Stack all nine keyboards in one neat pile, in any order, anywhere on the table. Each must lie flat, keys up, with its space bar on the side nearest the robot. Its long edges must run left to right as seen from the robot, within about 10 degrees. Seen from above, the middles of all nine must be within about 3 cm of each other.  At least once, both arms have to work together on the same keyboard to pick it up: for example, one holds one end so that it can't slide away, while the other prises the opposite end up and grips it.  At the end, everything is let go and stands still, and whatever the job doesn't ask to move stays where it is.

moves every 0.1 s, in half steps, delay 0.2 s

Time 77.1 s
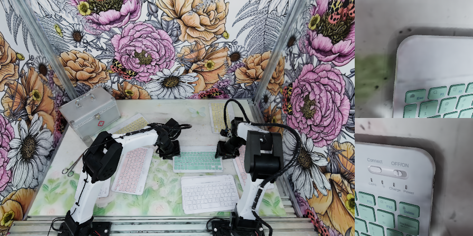C550 R551716367466594499594534502039 L497717368534594503593466512041

L512498502
L515498501500500500500
L516498502
R503502499 L518498502
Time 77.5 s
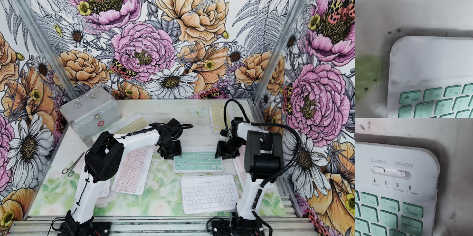C550 R551716367466594499594534502039 L498717368533594502594467512041

L519498500
R503502499498504499500 L519498500
R503504499 L523500502
R503504499 L527498503502502494500
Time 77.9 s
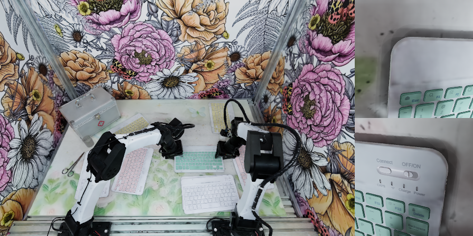C550 R551716367466594499594534502039 L499717368531595502594469513041

R503506499 L529498502503502491500
R501506498 L529498502505504485500
R498506499 L531496503507504481500
R492504497497504503500 L531496503507506481500
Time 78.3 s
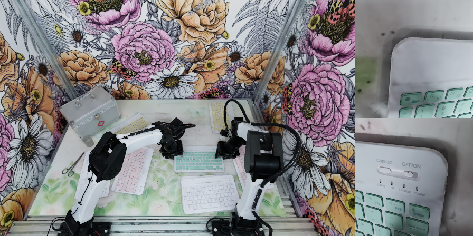C550 R551716367466594499594534502039 L499717368530595502595470513041

R486502497498502506500 L531494503507506481500
R482494498497502508500 L533484503507506481500
R475488498499502510500 L537476505507506479500
R471474498498502512500 L543460505509508476500
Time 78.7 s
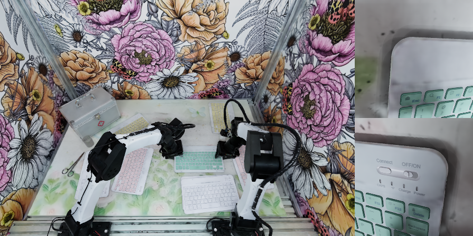C550 R551716367466594499594534502039 L499717368531595502594469513041

R467462499499502515500 L551446506509508474500
R464434489494500517500 L551418501508508473500
R457406483491500518500 L551388495505510474500
R460396494498498518500 L555374501508508471500
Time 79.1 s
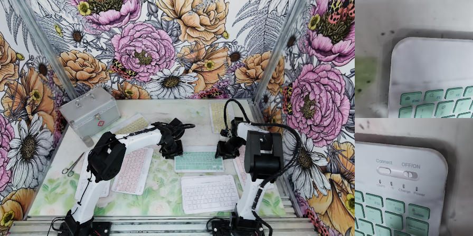C550 R551716366466594497594534500039 L499717368530595502594470513041

R463394508508498518500 L561366509513506469500
R469406487513498517500 L571376491515506463500
R473414463515498518500 L582378472519504460500
R474426467513496517500 L582386474519504460500
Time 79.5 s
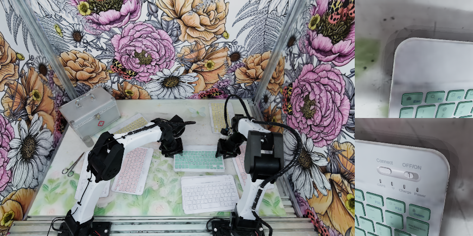C550 R551709365465593492594535499039 L498711367528596499595472514041

R480438450510496519500 L585388458519504458500
R483446441510496519500 L589394453519504458500
R482448432510496519500 L590396451522504457500
R485450429513496517500 L593400448522504457500
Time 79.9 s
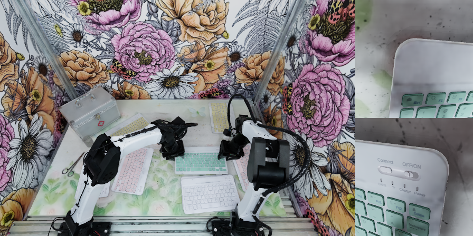C550 R553705356465593493594535499039 L500708358528596499595472515041

R487458429513496517500 L594404451523502455500
R486468431511496517500 L594410457521502452500
R488472428509494516500 L595414455521500452500
R488476426509494516500 L595416455521500452500
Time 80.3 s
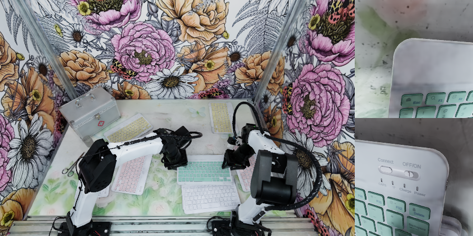C550 R555704344464593494593536499039 L503707345528596498595473514041

R490478422507494515500 L595416455521500452500
R490478420507496515500 L597414450519502452500
R491478418505498515500 L597412448518502449500
R491478425505500515500 L597410454518502449500
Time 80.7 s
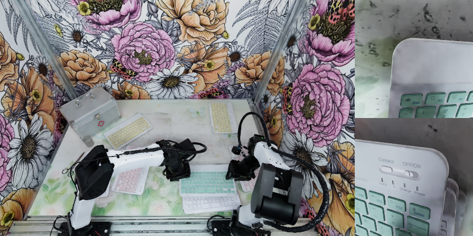C550 R558705332463593495593537499039 L506708334527596499595473513041

R486494450504502512500 L583436475517502453500
R481510476503504510500 L571460498515504459500
R478508490503502510500 L565458515513502458500
R490502505507502505500 L556454520513502464500
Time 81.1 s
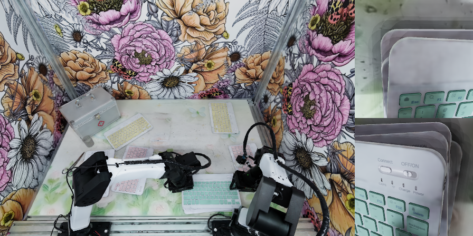C550 R559708323462592495593538498039 L507711324527596499596473511041

R502498513509502499500 L544456520513500471500
R502498511509502499500 L540460519511500474500
R501498509507502498500 L536466517511500476500
R503496510507502498500 L531468515509500480500
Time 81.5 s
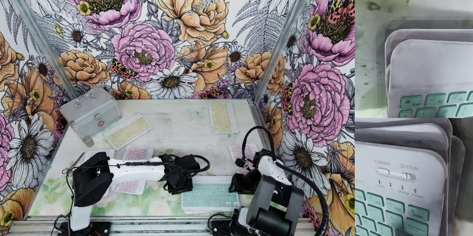C550 R560711323463593495593537498039 L508713324529596500595472511041

R505494510507502498500 L525472513509500482500
R507494511508502496500 L519478513507500486500
R509492512508502494500 L513482511507500487500
R510492512508502494500 L509484512506500489500
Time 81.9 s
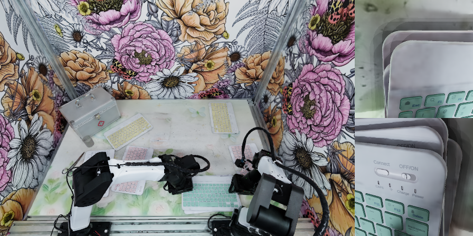C550 R560712323463593495593537498039 L508713325529596500595471511041

R515490512508502494500 L503482510505500491500
R521488512509502493500 L497480508505500491500
R525486513509500493500 L491478507505500493500
R529486513507500492500 L487476506505500493500
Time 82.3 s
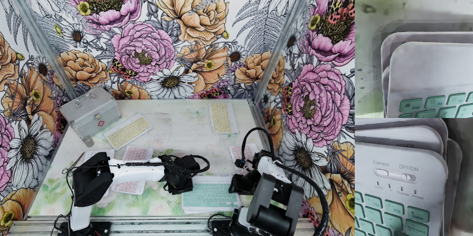C550 R560712323463593495593537498039 L508713325530596501595470511041

R527486514508500490500 L489472507505500493500
R524484515508500490500 L489472507505500493500
R520484516508500488500 L491472507504500495500
R520484516508500490500 L491472507504500495500
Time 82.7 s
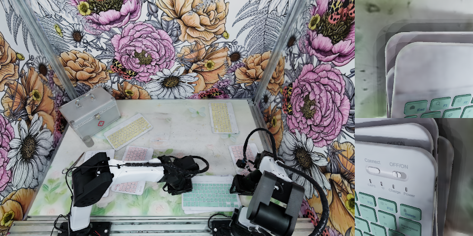C550 R561712322462592495593538498039 L508714324530595501595470511041

R520482516510500491500 L492472506504500495500
R520482516510500491500 L491472507504500495500
R516484514509500493500 L494472506505500493500
R511488510506500494500 L500476506505500493500
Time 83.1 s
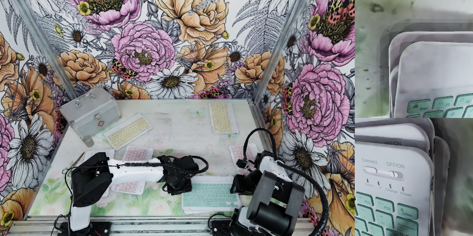C550 R562712323463593496593537498039 L506713324530595501595470511041

R505494504 L503488503
L504498501
L504504501
L504504501
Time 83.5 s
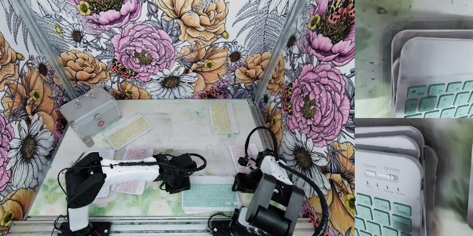C550 R564710324466594499594534500039 L506710325532595502594468511041

L504502501
hold
hold
hold
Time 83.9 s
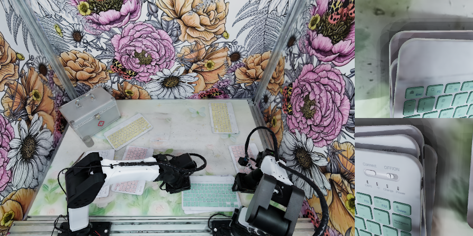C550 R564710324466594499594534499039 L506710325533594503594467511041

hold
L498504499
L498504499
R499486502 L501490498
R499472502 L501474498
R500452500 L500452500
R498440495 L502430501
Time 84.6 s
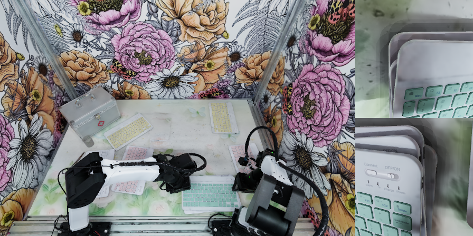C550 R564709325467594500594533500039 L506710325532595503594468511041

R495456520501502498500 L496434505501506498500
R496476547506502496500 L485448505501512498500
R494496540 L482468504500510500500
R499504557506506496500 L477478505498512499500
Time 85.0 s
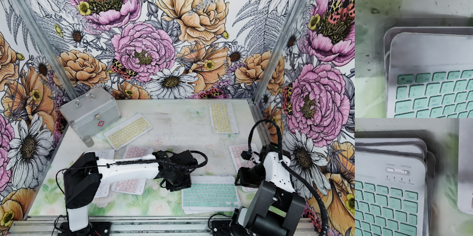C550 R565700329469595504595531501039 L506703326532595503594468509041

R503504573511508493500 L478480503496516499500
R506502596517508489500 L474478501497518497500
R506502579514508490500 L477480498497516497500
R508502579515508488500 L476484496496516499500
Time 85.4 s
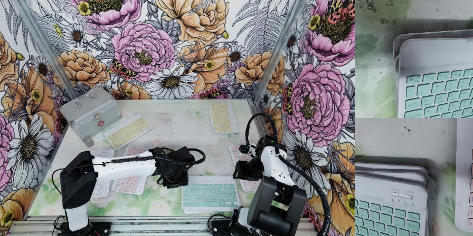C550 R564700338472596507596528502039 L503702328531595502595468503041

R509504586515508488500 L476486496494518498500
R509504599517508487500 L471486498494520498500
R509504582517508489500 L473486497494516498500
R508504584519508490500 L476484496497516497500
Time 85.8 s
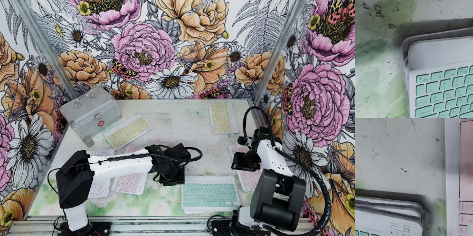C550 R565700349476596514597524502039 L499702329531595499595469496041

R508504590519508488500 L477484494497518497500
R508504607522508487500 L472484496494520498500
R509504586517506489500 L478486496494516498500
R511502589519508488500 L476486496494516498500
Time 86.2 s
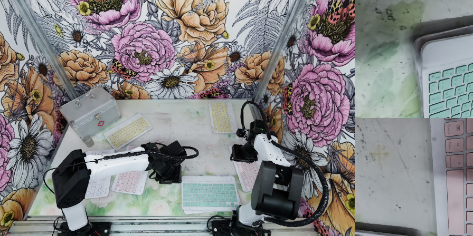C550 R566700360482596521598518502039 L496701330531595497594469489041

R509502593519508488500 L477486494495518496500
R506502606522508487500 L472486496495520496500
R507502587519506490500 L476484496495516496500
R508502590521506488500 L479486494495518496500
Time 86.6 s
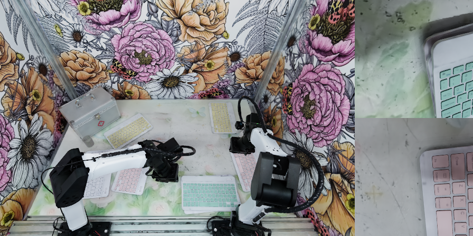C550 R567700372487595528599513501039 L492701331530595495594469483041

R509502594522508487500 L477486492495518496500
R507502611524506485500 L472488494495520496500
R504502591521506488500 L477486494495516496500
R507502592523506489500 L477486494495516496500
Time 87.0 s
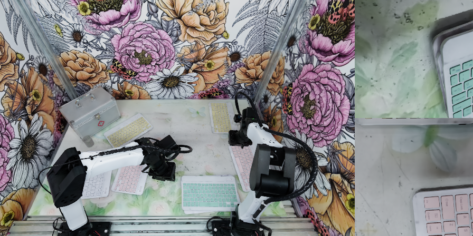C550 R568700383493593535600507500039 L489701332530595492592469476041

R508500596523508489500 L477486494495518496500
R506502613526508486500 L472488494495520496500
R503502592521506488500 L477488494495516496500
R504502591521506488500 L477488492495518496500
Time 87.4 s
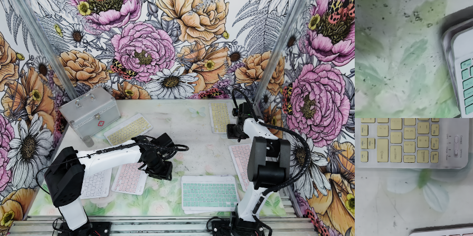C550 R569700395498590543600503499039 L485701334529595490590469469041

R506500596523508489500 L477488492495518496500
R506500613526508486500 L474488495493520495500
R502502590523506489500 L479488493493516495500
R502504590523506489500 L477488492493516495500
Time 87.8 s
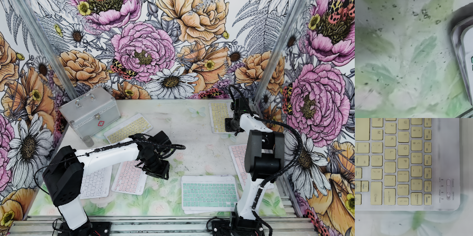C550 R570701407503587549600497498039 L482701335529595488587469462041

R504502595526506488500 L478488490493518495500
R504502612528508487500 L473490492493520495500
R502502590523506489500 L480490491495516496500
R502502590523506489500 L478490490495516496500
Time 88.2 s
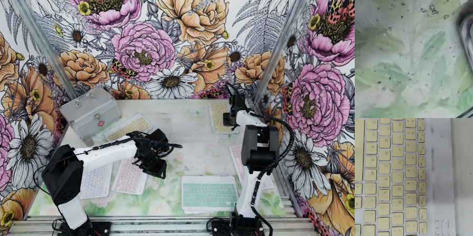C550 R571702419509583556600492496039 L478701336528595486584469456041

R502500594526506488500 L478492490493518495500
R503502611528508487500 L472492494493518495500
R499506587523506489500 L479490493493514495500
R499508587523506489500 L480492491493516495500
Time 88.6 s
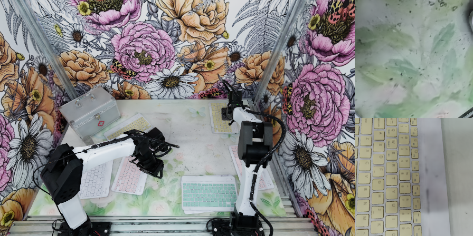C550 R572702431514577562599487494039 L475702337526595484581469450041

R501506592524506487500 L479494488492518497500
R504504608528506487500 L474496491492518497500
R502510603526506486500 L474498491492518497500
R498514589524506487500 L478500490491516497500
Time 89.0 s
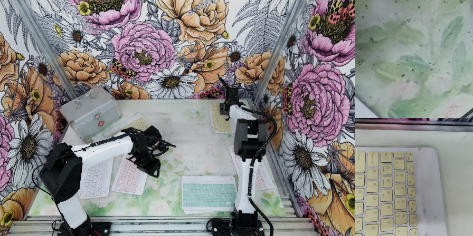C550 R573703444519571568598483490039 L472702338525595482577469444041

R498512576521504488500 L481502489491514497500
R497508563519504490500 L485502488491512497500
R496506554517502489500 L488502485491510497500
R496506547516502491500 L490502486490508499500
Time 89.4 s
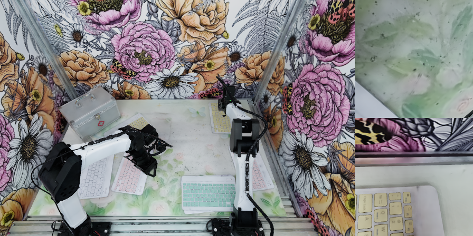C550 R573705454523565572597480487039 L468702339524595481573469438041

R493510542513502492500 L493502485490506499500
R492512540513502494500 L492502487490506499500
R492514535513502494500 L492504487490504499500
R490514533511502493500 L492504487488504498500
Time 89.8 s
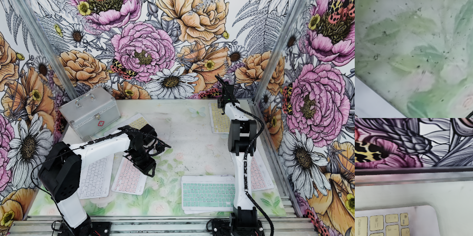C550 R574704459525562575596478486039 L467702339524595481570469435041

R491516531511502493500 L492504487488504498500
R492514529510502495500 L494504487488502498500
R491516520508502496500 L497504486487502500500
R492514516506500496500 L497504484487500500500
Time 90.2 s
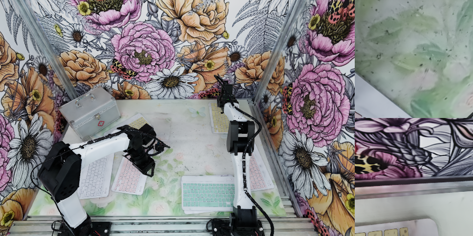C550 R574704462527559576596477485039 L466702340524595481568469434041

R491514514505500498500 L499504485487500500500
R491516514505500498500 L499504485488500498500
R492520512 L499504485488500498500
R492518510 L500504487490500499500
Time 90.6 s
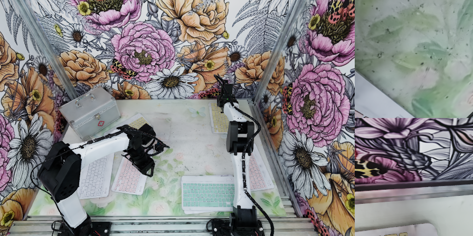C550 R574704463527558577596476485039 L466702339523595480568469434041

R493508508 L501504490492498499500
R497496508 L500502494
R500490506
R503494503
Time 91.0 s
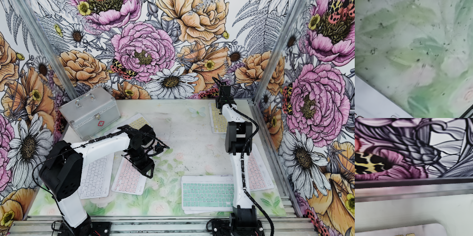C550 R573707464527558577596476485039 L466703338524594476568466435041

hold
hold
hold
hold
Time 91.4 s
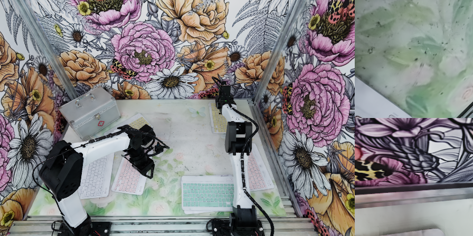C550 R573706465527557578596476484039 L466703337524594475568465435041

R501526498
R501554496
R501576492494500500500
R500596483485500499500
R497592478481500500500
R493582472478498501500
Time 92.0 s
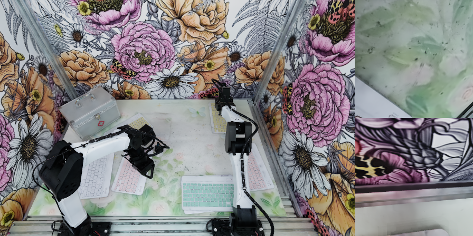C550 R573713464527557577596475484039 L466703337524594475568465435041

R477574468478494501500
R459574466478492503500
R435580451471488504500
R413584435461484507500
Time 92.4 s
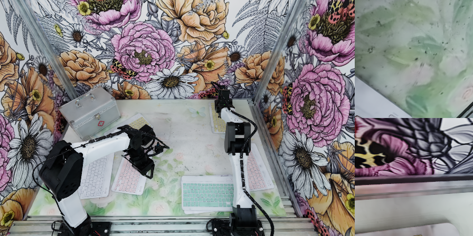C550 R573714465529555578595475483039 L466703337524594475568465436041

R390584420454480509500
R402584424455482507500
R400584417452482508500
R405584409450482508500
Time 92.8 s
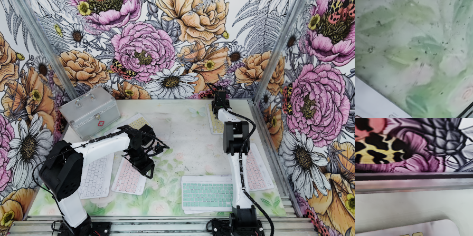C550 R564714462526557578596474487039 L466703337524594475568465436041

R403584397449482507500
R418582409453484507500
R416582402451482506500
R417584394447482506500
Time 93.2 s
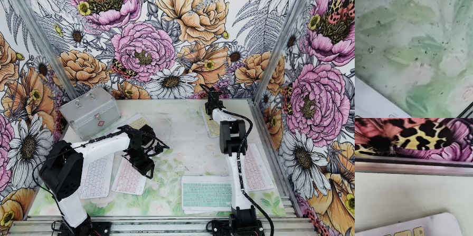C550 R554714457522562575596474493039 L466703337524594475568465436041

R433584402449484505500
R446582415454486505500
R441580411452482504500
R428580398447476505500
